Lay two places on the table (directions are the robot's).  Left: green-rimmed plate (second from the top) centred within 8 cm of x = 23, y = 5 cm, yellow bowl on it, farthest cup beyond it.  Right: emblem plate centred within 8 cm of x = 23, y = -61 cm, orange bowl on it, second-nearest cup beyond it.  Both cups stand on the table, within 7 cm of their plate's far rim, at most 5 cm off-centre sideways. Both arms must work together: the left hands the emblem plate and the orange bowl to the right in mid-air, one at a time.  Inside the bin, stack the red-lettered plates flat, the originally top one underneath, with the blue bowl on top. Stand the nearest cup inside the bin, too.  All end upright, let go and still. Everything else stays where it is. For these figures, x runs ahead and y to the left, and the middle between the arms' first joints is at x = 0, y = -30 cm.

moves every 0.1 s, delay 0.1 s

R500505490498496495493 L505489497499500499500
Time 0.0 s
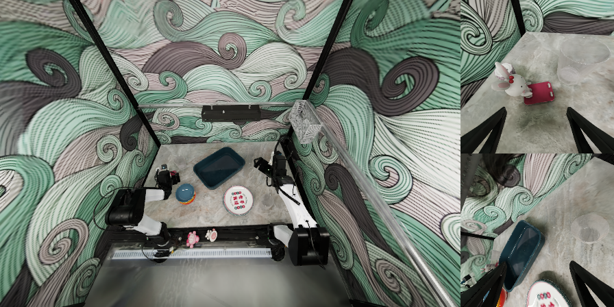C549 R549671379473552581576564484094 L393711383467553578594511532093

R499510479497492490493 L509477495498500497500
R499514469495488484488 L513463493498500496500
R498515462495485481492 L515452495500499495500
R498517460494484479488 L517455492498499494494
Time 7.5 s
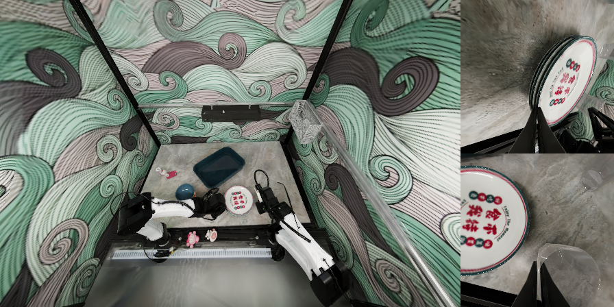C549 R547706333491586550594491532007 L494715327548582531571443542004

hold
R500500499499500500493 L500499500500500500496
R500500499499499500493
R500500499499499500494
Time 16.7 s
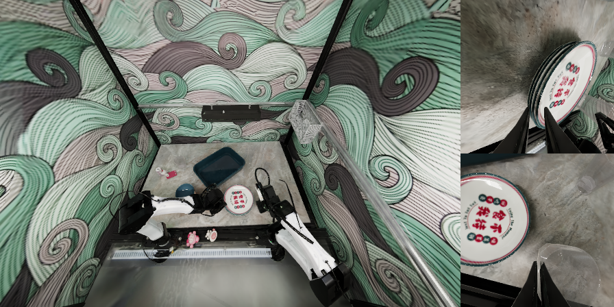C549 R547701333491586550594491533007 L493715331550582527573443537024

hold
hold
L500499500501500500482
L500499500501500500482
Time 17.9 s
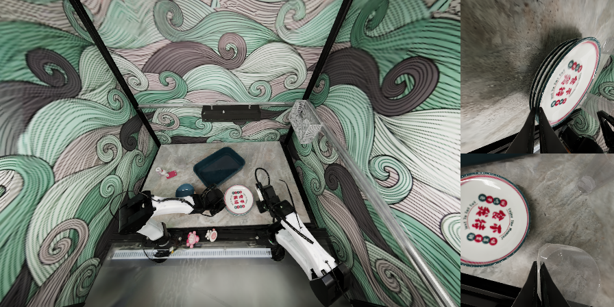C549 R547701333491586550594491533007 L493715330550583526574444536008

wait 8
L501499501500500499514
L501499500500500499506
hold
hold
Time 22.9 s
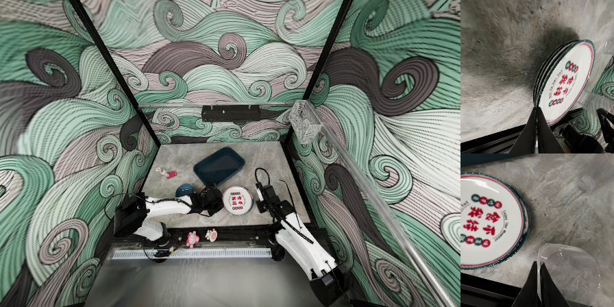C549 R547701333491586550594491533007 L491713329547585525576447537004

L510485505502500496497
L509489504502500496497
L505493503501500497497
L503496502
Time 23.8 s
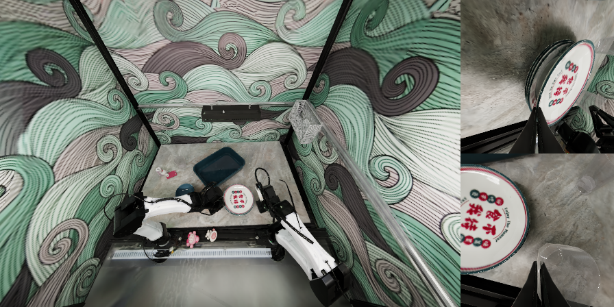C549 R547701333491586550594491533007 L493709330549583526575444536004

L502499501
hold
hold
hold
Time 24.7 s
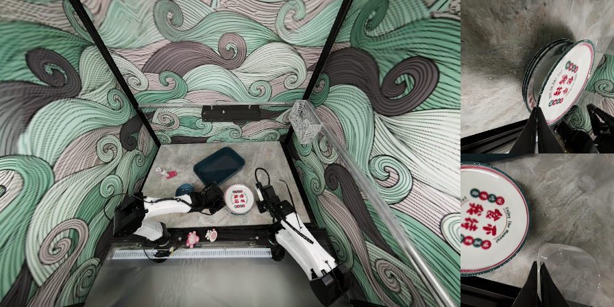C549 R547701333491586550594491533007 L494706330552582526574442535004

L479475519499502502497
L475481523498504504497
L473486521497506506497
L473488519496508506497
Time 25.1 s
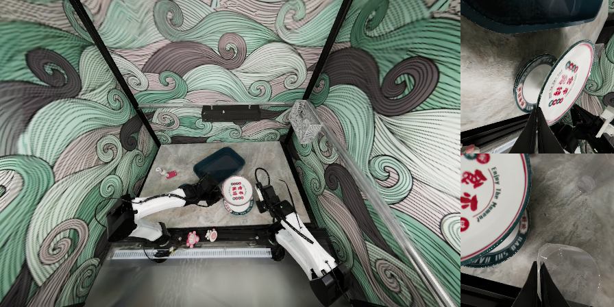C549 R547701333491586550594491533007 L489696340553580529572440534004

L474487518496509505497
L474488520496509505497
L475490520495510505497
L475496520494510505497
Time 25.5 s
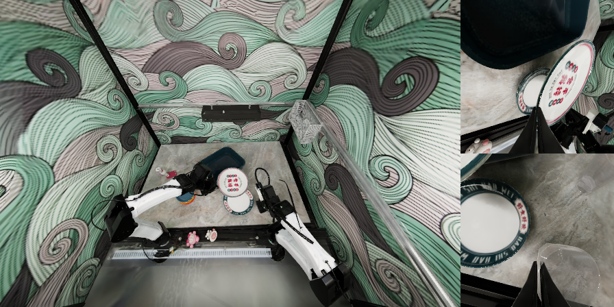C549 R547701333491586550594491533007 L482687351554579528574439530004

L475502519493511506497
L474508519492511506497
L475508519492511505497
L476508519492511504497
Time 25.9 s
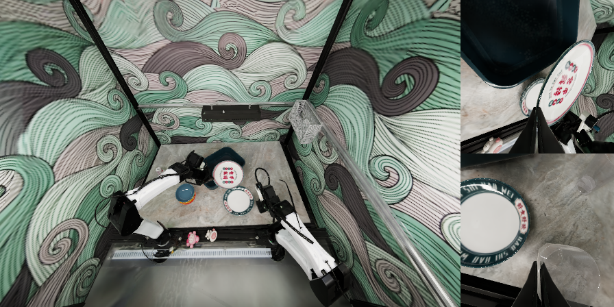C549 R547701333491586550594491533007 L474683362553581525577442526004

L476508519492511503497
L477510519491512503497
L477512519491512502497
L477516518491512502497
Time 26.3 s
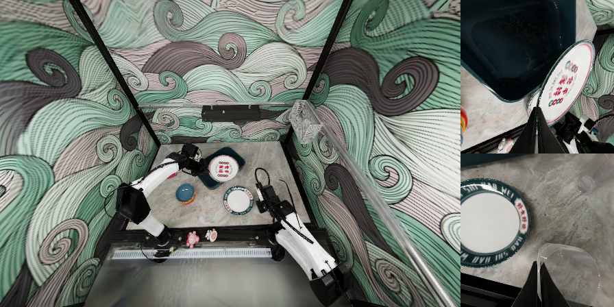C549 R547701333491586550594491533007 L466682374553582522580443520004

L477518516490511501497
L478521515490511501497
L480522514489510500497
L487520503489509500497
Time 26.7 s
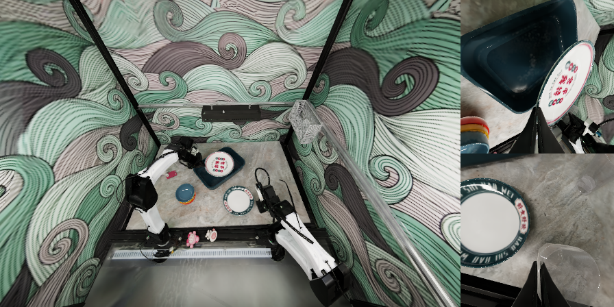C549 R547701333491586550594491533007 L459684386552583518582445514004

L489521500489508499497
L491520497489507499497
L490520500489506498497
L491520498489505498497
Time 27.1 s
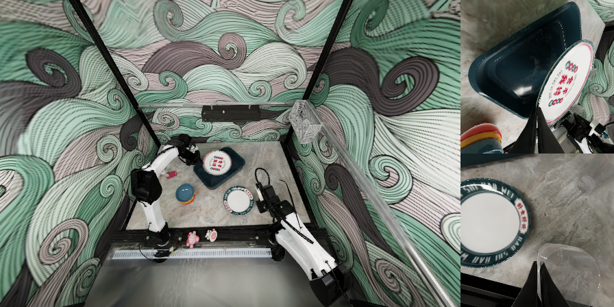C549 R547701333491586550594491533007 L455686391552584515584447510004

L492519495489504498497
L495518492489504497497
L497516492489503497497
L497517492489503497497
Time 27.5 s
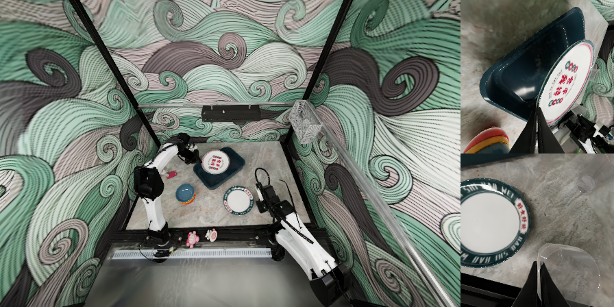C549 R547701333491586550594491533007 L452688394552585514585447507004

L497517492488502497497
L497518491488502497497
L497517490488502497497
L498516488488502497497
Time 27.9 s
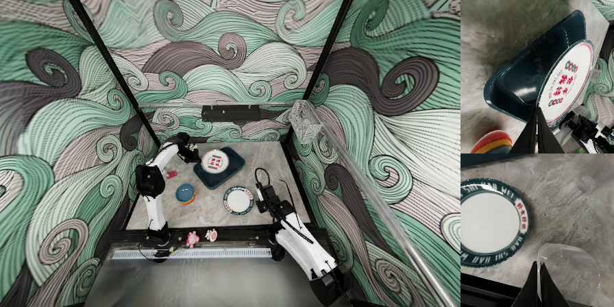C549 R547701333491586550594491533007 L451690397552585513585447506004

L499514486488501497497
L501513485488501497497
L501513484488501497497
L501513485488500497497
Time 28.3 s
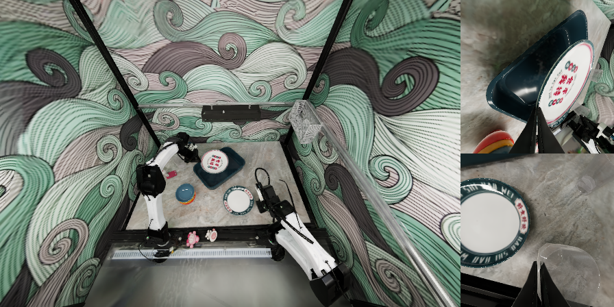C549 R547701333491586550594491533007 L451690397551585512585448505004

L501513485488500497497
L501512486489500497497
L500508489492500498497
L500503492495500499497
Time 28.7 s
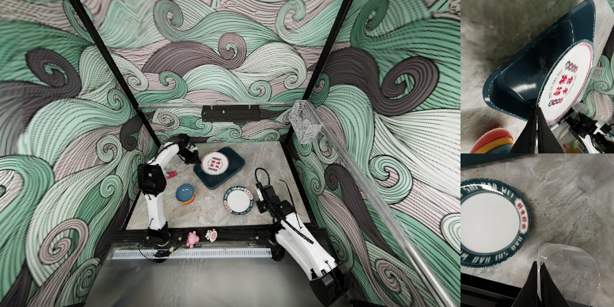C549 R547701333491586550594491533007 L451693394553584505584446510004

L500500495
L500500498
hold
hold
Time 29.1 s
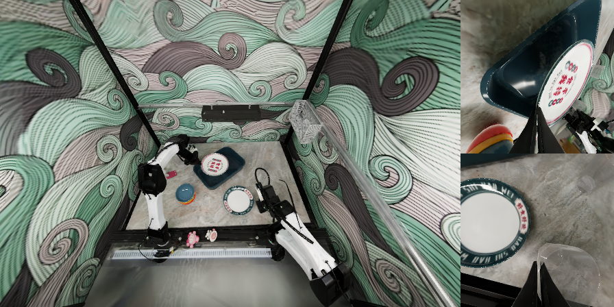C549 R547701333491586550594491533007 L451693393554584503584446511004

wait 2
R498487504 L502512506501501502497
R496475508 L504524509501502504497
R493461513 L504536510500503506497
R491453516 L503542510501504507497
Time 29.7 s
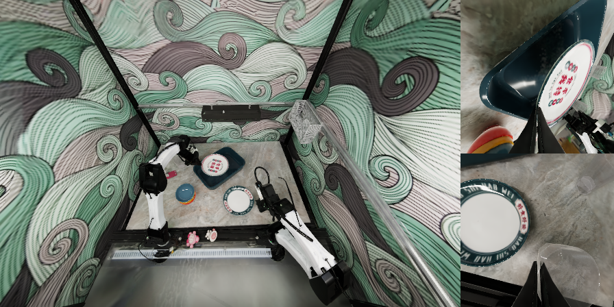C549 R546697335491587549594491533007 L451698394553585501584447512004

R490455516 L501540507502504508497
R491459516 L500537504503504508497
R489464520 L499531501503504507497
R488466524 L499527499502503505497
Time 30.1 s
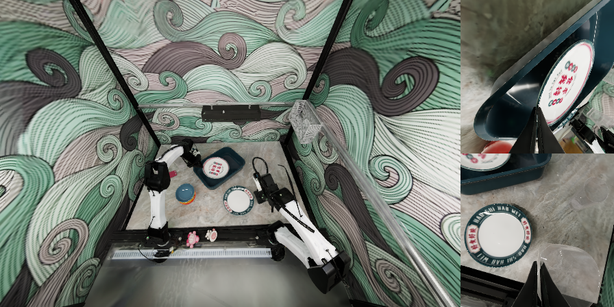C549 R542684342490586549594491534007 L452708396550587500586451509004

R485472529 L499519499502502504497
R483476532 L499514499502501504497
R481481534 L499510499501501504497
R479483537503502501494 L499509498501501504497
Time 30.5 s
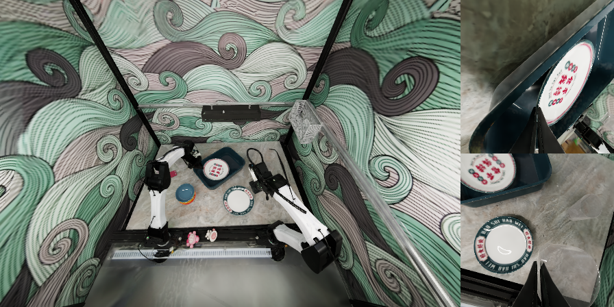C549 R536678351492588546593491535007 L451711397549587501587451508004

R479485540503502502494 L499509497500501504497
R478486543504502502494 L499509497500501504497
R477485544505502502494 L499507497500501503514
R476485544505502502494 L499505497500501502511
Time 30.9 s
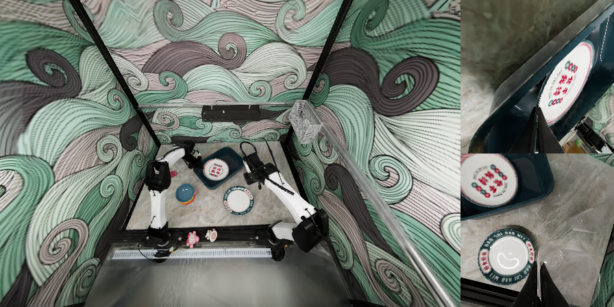C549 R530678363492589544593491534007 L452712396548588501588452508005

R476485544505501502494 L498503498500501502509
R476485544505501502494 L498502498
R477486544505501502494 L495493498
R477487543504502502494 L492485498
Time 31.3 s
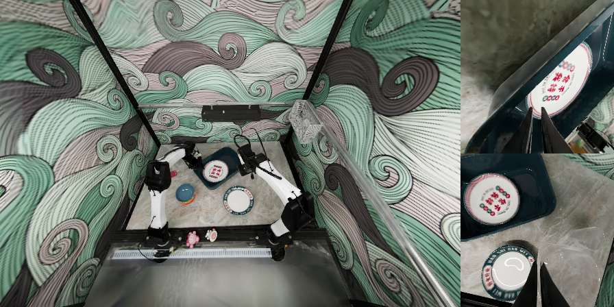C549 R522676376492589545593491535007 L452713396547588501588453507015

R477487542504502502494 L490477498
R477487542504502502494 L489469500
R478489540503501501494 L496465493501497500500
R479491538 L502465484501495499500
